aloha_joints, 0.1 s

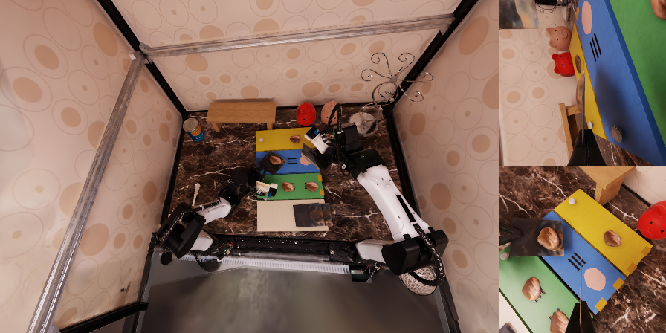R joints 23 85 78 -44 -18 -22, 358 -131 229, 45 49 -75, 73 -68 0, 2. L joints -35 89 27 42 3 92, 335 66 116, 75 -57 -34, -26 23 -94, 2. Camera 0 0 962, 37 15 -92, 5 -99 -14
[-0.606, 1.552, 0.475, 0.729, 0.058, 1.614, 0.02, 0.403, 1.487, 1.360, -0.776, -0.317, -0.391, 0.02]

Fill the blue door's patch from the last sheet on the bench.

[-0.729, 1.586, 0.477, 0.760, 0.031, 1.584, 0.00, 0.498, 1.482, 1.360, -0.760, -0.258, -0.314, 0.00]
